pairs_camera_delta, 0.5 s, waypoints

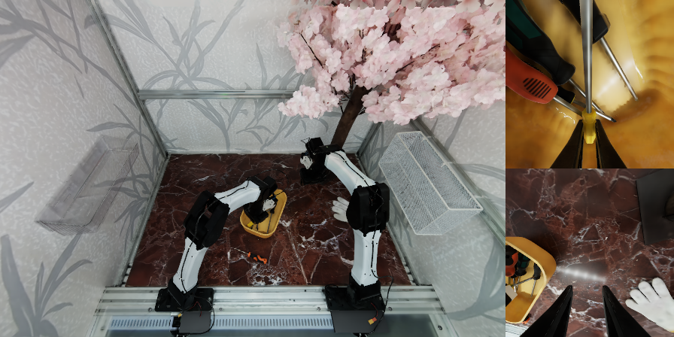R 249 67 957, -12 52 85, 98 -9 20, 39. L 8 232 927, -5 67 74, 60 61 -52, 16. Camera 900, 0 -64 -77

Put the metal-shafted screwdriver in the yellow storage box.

R: position x=+0 y=+0 z=+0 rotation rx=+0.1 ry=+0.1 rz=+0.0 grip=+1 | L: position x=+5 y=+2 z=-1 rotation rx=+0.1 ry=+0.4 rz=-0.7 grip=-16
